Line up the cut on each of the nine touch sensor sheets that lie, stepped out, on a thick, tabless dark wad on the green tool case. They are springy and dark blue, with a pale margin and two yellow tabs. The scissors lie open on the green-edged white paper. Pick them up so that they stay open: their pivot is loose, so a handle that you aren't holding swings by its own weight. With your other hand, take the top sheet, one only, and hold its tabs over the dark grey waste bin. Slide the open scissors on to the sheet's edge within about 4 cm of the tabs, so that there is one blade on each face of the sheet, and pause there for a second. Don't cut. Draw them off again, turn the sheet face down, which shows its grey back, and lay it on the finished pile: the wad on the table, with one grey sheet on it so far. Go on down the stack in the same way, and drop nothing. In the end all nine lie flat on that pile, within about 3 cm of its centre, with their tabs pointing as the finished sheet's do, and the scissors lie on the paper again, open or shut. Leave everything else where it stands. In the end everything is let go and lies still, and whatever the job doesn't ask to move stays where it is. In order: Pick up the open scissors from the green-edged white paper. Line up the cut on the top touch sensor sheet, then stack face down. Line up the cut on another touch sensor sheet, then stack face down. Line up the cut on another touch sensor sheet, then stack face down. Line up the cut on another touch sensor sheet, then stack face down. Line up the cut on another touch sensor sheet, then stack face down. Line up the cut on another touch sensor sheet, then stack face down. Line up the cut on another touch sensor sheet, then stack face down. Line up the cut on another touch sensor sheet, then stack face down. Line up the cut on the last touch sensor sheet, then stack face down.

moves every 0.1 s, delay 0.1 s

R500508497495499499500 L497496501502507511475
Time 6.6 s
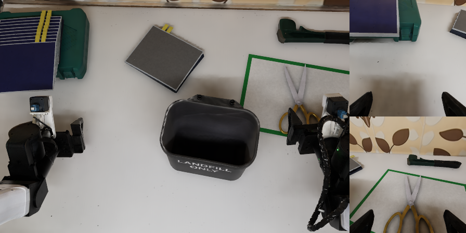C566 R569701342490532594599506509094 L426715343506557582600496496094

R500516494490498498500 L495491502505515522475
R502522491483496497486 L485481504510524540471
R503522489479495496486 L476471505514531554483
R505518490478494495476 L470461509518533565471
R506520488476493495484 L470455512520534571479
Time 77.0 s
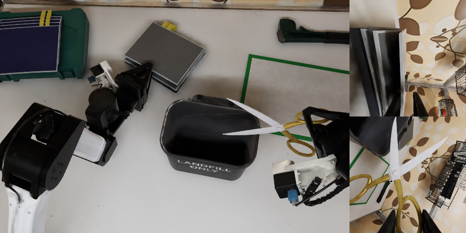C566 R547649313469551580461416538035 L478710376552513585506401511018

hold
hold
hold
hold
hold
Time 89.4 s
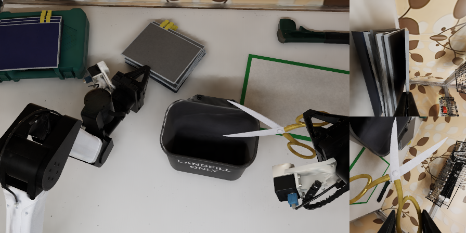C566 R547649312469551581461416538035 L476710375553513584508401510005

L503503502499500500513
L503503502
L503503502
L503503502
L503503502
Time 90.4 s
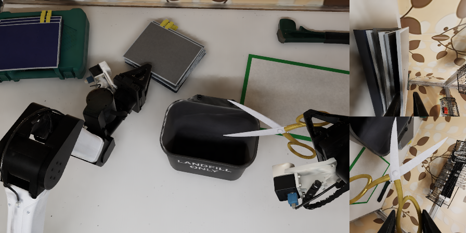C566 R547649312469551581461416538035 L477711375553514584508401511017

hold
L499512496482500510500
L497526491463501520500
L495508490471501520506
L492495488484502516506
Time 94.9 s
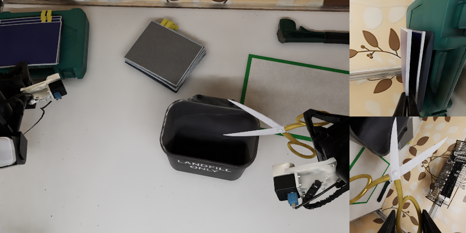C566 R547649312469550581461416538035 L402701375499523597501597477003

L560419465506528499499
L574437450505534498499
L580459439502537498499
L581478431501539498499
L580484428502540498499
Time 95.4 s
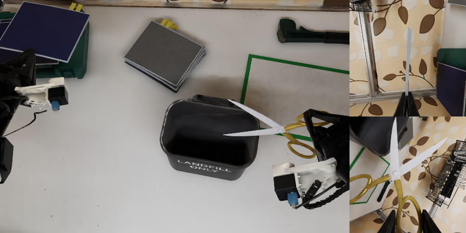C566 R547649312469550581461416538035 L423670360532510594496599490002

L578489427503539497499
L576492427503538497499
L575495432503533496499
L573497436502529496499
R497498505501503501490 L567499449501521496499
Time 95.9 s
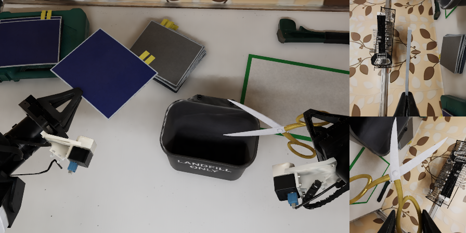C566 R547649312469550581461416538035 L453664333571503570497600499002

R495496509502506501490 L558499460500514497499
R479496514502506503490 L540501475500508498499
R466497519502505503490 L526501484500503499499
R458499519501503503490 L509500493
R459498518501503503490 L501500498
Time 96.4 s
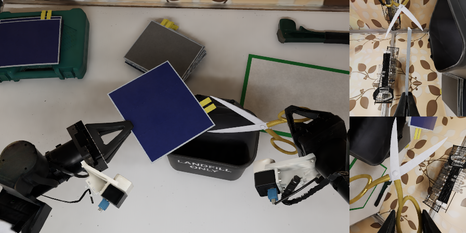C566 R536651315467551579461416538035 L475664318586502552498600500002

R471494513502503503490 L497500499
R481489508503502503490 L497500498
R492484506505503503490 L498500498
R497483505505502503490 L498500497
R499485504504502503490 L498499497
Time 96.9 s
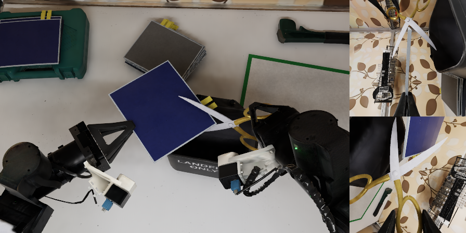C566 R527654318467553578460417540035 L475664319584502554498600500002

R500486504503502503490 L499497497
R500487503503502502490 L500497498
R500487503503502502490
R500489503503501502490
R499494502
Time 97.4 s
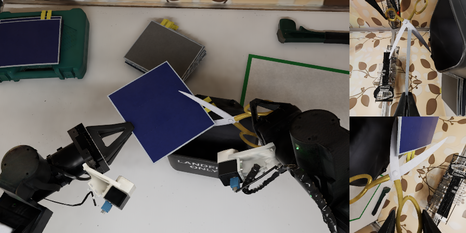C566 R527652319468551580462416538035 L474664318584501554499600500002

R499498501
hold
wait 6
R508504491497496499490
R517508483495492499490
R538509475495493500490
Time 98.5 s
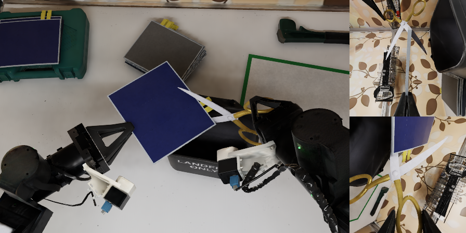C566 R528650319467550580463415538035 L474664318584501554499600500002

R553510468495493500490
R550514473496497499490 L497499506490499492499
R538517480495499498490 L494497511480497484499
R513521487494496498490 L489498524464493471499
R500523492492494498490 L485498536452490460499
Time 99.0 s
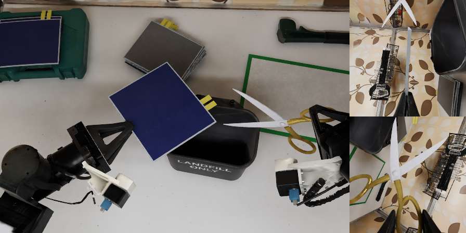C566 R549646312470545584469412536035 L474664319584501554506599489002

R495521493493494498490 L483498546445487452499
R495518493494495498490 L483493550444486447499
R496516494495496498490 L486490551446486444499
R497516495495496498490 L487492551448486442499
R498514495495497499490 L491498551448486440499
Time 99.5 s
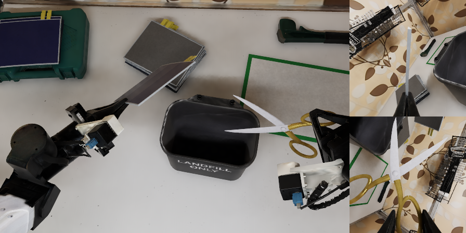C566 R549648311468548582467414538035 L471669334574504567555553435002

R499510496497498499490 L493502551449486439499
R500505498 L496504551451486437499
R501502500 L499505551453487436499
L503509551455487435499
R501498500 L507511550456488434499
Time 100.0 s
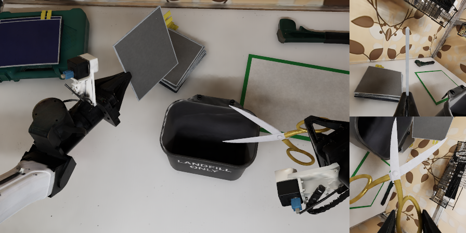C566 R548652310467552579465416540035 L471676352564508577572459444002

L510517549459488435499
L509522549461488435499
L508531544469489444499
L508537540475491452499
L506539528485494468499
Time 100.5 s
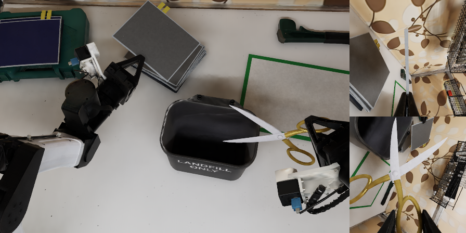C566 R548652310467552579465416540035 L476690370556510582526403495002

L505537520493496480499
L503528512498498491499
L502521508500499497499
L501512506
L501509506502499500499
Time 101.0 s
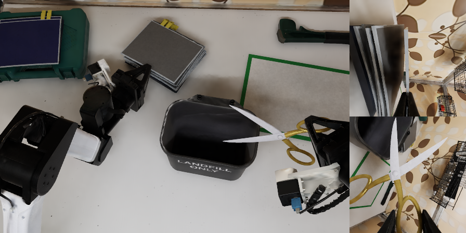C566 R548652310467552579465416540035 L477708374555514583507401512002

L501507506
L501507505501500501499
L501504505502500501517
L501503505502500501517
L501503505502500501512
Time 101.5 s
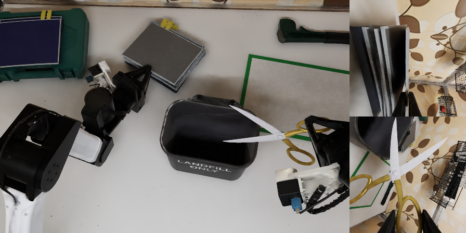C566 R548652310467552579465416540035 L477710375554514583506401512017

L501503505
L501502505
L501503503
hold
hold
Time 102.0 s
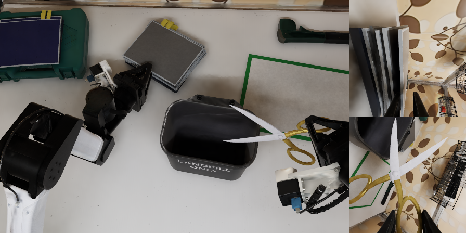C566 R548652310467552579465416540035 L477710376554513583506401511017

hold
hold
hold
hold
hold
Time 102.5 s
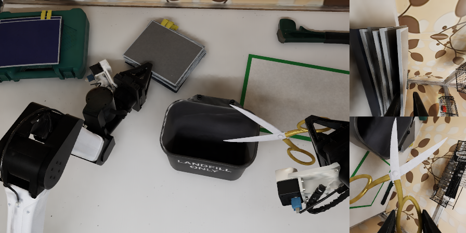C566 R548652310467552579465416540035 L478710376554512583507401510017

L498514496481500511500
L496527491462500521500
L494511490469501521507
L491501486481501517507
L478501467494504527505
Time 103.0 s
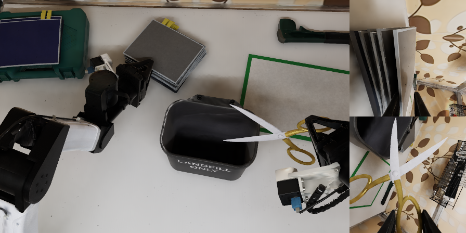C566 R548652310467551579465415540035 L478709377551535579522406527023

L468497454503507537500
L461483453518512552505
L461465464532517561500
L455467479538519567500
L447477487539518570500
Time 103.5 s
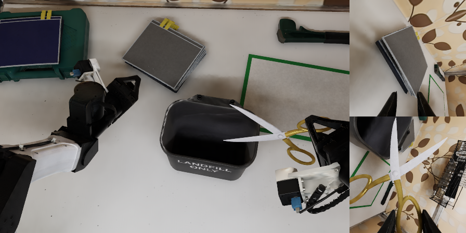C566 R548652310467551579465415540035 L468704362543542580566425505028

L438486495537515572500
L436487498536514574500
L436484501534513575500
L437482503533513576500
L436484504529511577500
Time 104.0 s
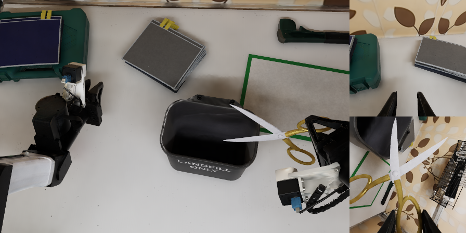C566 R548652310467551579465415540035 L444704362525535590596505472028

L437490504525510578500
L439498504519508578500
L440502504515506578500
L444503506511504571500
L448502510509502565500
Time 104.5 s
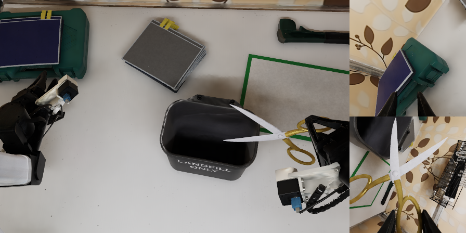C566 R548652310467551579465415540035 L414705366504522597541589478028

L460500513506502549500
L470499514505501535500
L484498515503501519500
L492499516501501507500
L497499516
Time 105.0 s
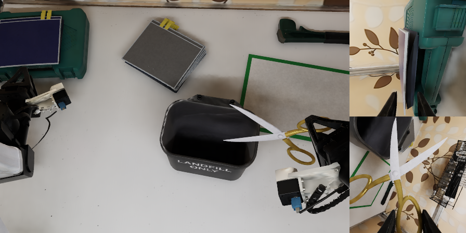C566 R548651310467551579465415540035 L402707372495516599500599484028

L498500515
L499505510498501498500
L500508506497501498500
L500508502496501498500
L500507500496501497500
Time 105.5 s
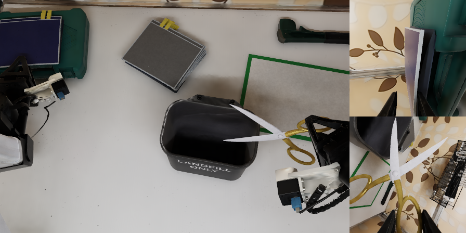C566 R548651310467551579465415540035 L401705378495513599497599487028

L500506499497501497500
L501505499497501497500
L502505499498501497500
L502505499498501497500
L501504499498501497500
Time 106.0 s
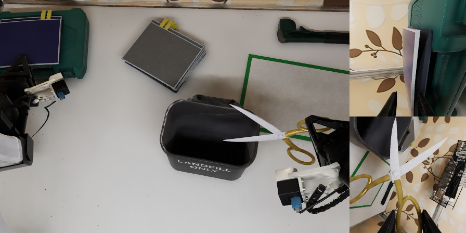C566 R548651310467551579465415540035 L401706378496514599497599486028

L501503499498501498500
L501502499
hold
L500498500
L499497500
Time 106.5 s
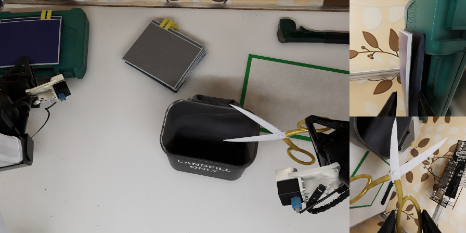C566 R548651310467551579465415540035 L402708378497517599499599483028

L499497500
L499497500
L499497500
L499497500
L499497500
L499496500501499500488
L499494500500499500488
L499492500500499500485
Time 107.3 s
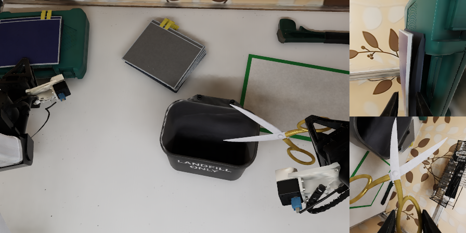C566 R548651310467551579465415540035 L402708378497517599499599483021

L499489501500499500491
L498486502499499500487
L498486503499499499492
L500485503498500499500
L501484503497501499500
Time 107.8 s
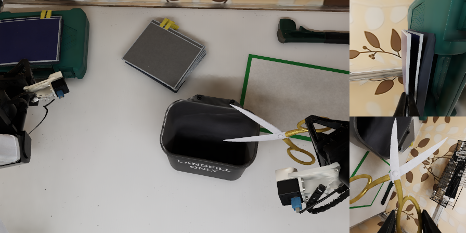C566 R548651310467551579465415540035 L402704378497518598500598482002

L513466497497506499500
L524448491497512499498
L544432476501520499498
L560430463503527499498
L572450448502533499498
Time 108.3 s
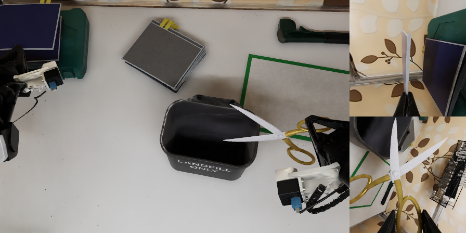C566 R548651310467551579465415540035 L408683374507515599499599485002

L581470439499538499498
L582488433498540499498
L582493430500540499498
L579499429501539498498
L577501429501538498498
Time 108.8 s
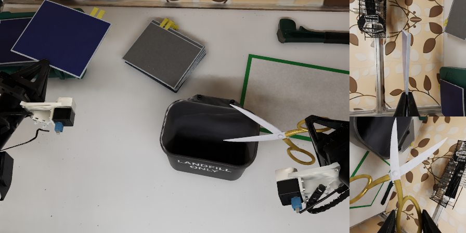C566 R548651310467551579465415540035 L434664350549506587497600495002

L575503434501533498498
L574504439500529497499
R499498504501502500490 L568506451499521498499
R497497508502505500490 L560508463498514498498
R487495512503506500490 L543509478497507499498
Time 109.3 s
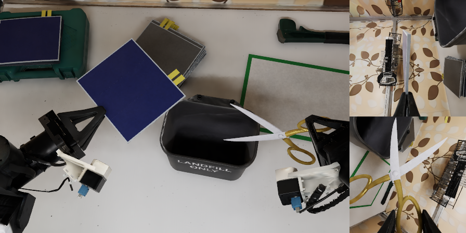C566 R548651311468551580465415540035 L464661323581499558499600502002

R477494516503506501490 L529510488497503500498
R470496519503505500490 L512508498
R468495521503505500490 L504507502498497501498
R470493519504504500490 L500507503498497501498
R472490516504504501490 L500507503
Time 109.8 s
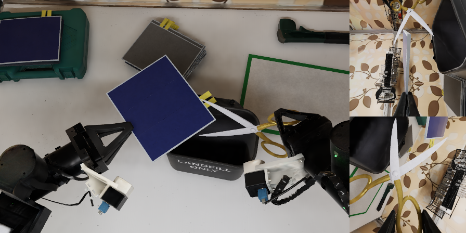C566 R535653315467552578462416540035 L474662317585500552500600501002

R480491511504503501490 L501507502
R485490508503502501490 L501507501
R493493506503502501490 L501507501
R497494504 L500507501
R500495503 L500506500
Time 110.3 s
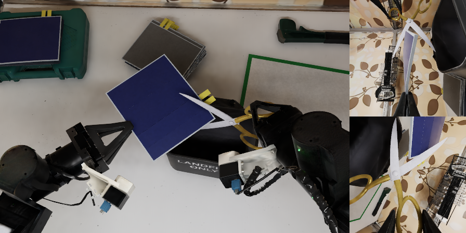C566 R527652318467551579462416539035 L474663318584500554499600500002

R500496503 L501504500
R500496502
R500496502
R500497502
R500497501
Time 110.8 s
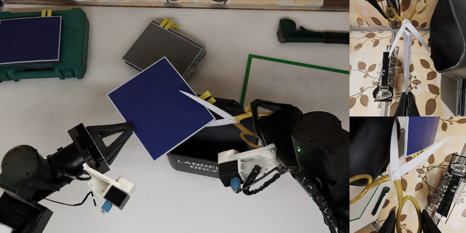C566 R527652318468551580462416538035 L474664318584501554499600499002

R499498501
hold
hold
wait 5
R508502494498496498490
R516504487497492497490
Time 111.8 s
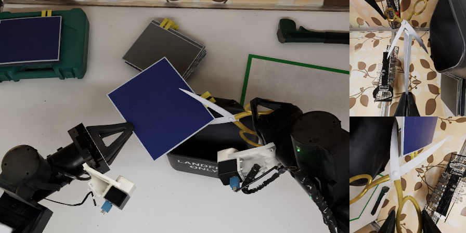C566 R527651319468550580463415538035 L474664318584501554499600499002

R535500482498491496490
R550497478499492496490
R547497481500495496490 L497498505491498492499
R534501486499497497490 L494496511481496484499
R512506490497495497490 L489495524465492470499
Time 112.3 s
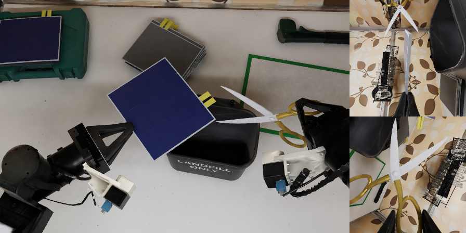C566 R546647316471548583463414536035 L475664318584502554501600496002

R501507492497494498490 L484493536453489459499
R496508493497494498490 L481492546447486450499
R497507494497496499490 L482487549446484445499
R498507495497497499490 L485485549448484441499
R499507495497497499490 L487485550449484439499
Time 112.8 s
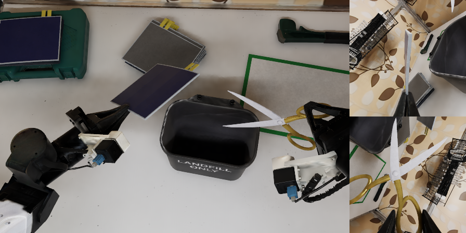C566 R547647314469548582462415536035 L471670331576506565544569442002

R499506496498497499490 L489490551451485437499
R500504497 L491493552452485436499
R499503499 L495497551454486434499
R500503499 L497498551455486433499
R500502500 L502500550457486432499
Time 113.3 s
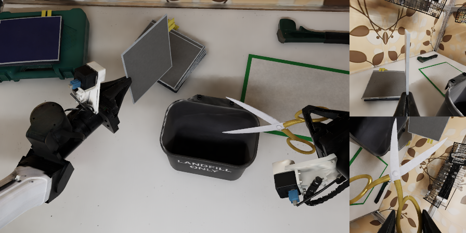C566 R547648313467550580460416536035 L471676349565508575575479437002

L504502550459486431499
R501502501 L508507549462487431499
R501502500 L509513548465488431499
L508522544471489440499
R500502500 L508528539477491448499
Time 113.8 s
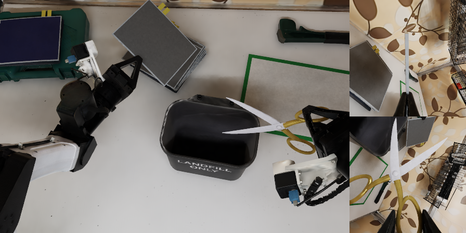C566 R547648313467550580460416536035 L475687368556510582538409485002

R500502501 L506529528487493464499
R500502501 L504528520495495477499
L502521511499497488499
L501514508502498494499
L501505506503499497499
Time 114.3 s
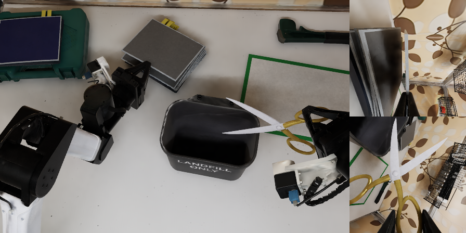C566 R547648313467550580460416536035 L477707375553513584508401511002

L501501506504499498499
L501501505
L501502504502500499499
L501501504501500499517
L501499504501500499517
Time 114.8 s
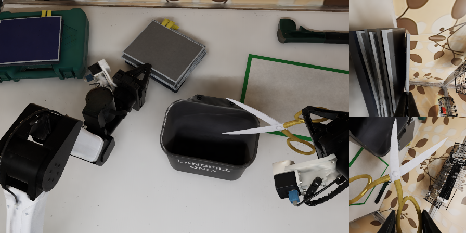C566 R547648313467550580460416537035 L477709376552512584507401510003

L500499504501500499513
L500499504
L500499504
L500500504
L500499502
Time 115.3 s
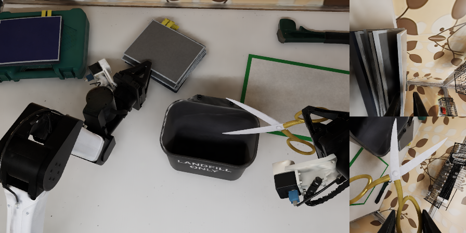C566 R547648313467550580460416537035 L477709376552512584507401509017

L499499501
L499498501
L499498501
L500498500
hold
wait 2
